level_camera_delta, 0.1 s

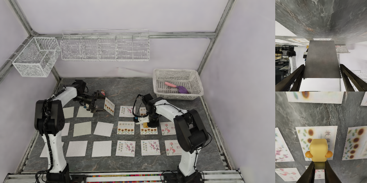R 97 847 414, 0 100 1, -1 -1 100, 19. L -210 782 528, 86 51 2, -1 -1 100, 88. Camera 883, 1 78 63, 100 -1 0

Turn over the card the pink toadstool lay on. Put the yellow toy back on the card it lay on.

R500515496498500499522 L501516498496499501497
